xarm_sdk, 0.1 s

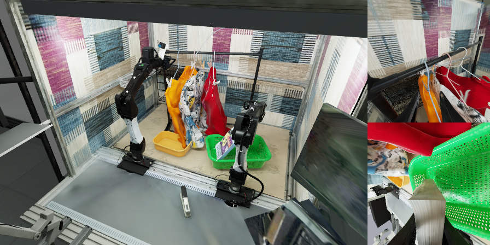R 241 -229 196, 8 55 -83, 17 -83 -54, 33. L 387 239 545, 92 -40 -2, -40 -91 -12, 36. Camera -884 -374 969, 78 33 -53, 39 -92 0
right.set_servo_cartesian([240.7, -228.8, 196.4, -147.1, -9.3, 5.6])
right.set_gripper_position(310)
left.set_servo_cartesian([387.1, 239.4, 545.0, -97.6, -83.2, -106.0])
left.set_gripper_position(337)

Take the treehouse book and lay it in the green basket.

right.set_servo_cartesian([250.0, -214.9, 171.8, -146.6, -11.5, 16.2])
right.set_gripper_position(0)
left.set_servo_cartesian([387.1, 239.4, 545.0, -97.5, -83.2, -106.2])
left.set_gripper_position(333)
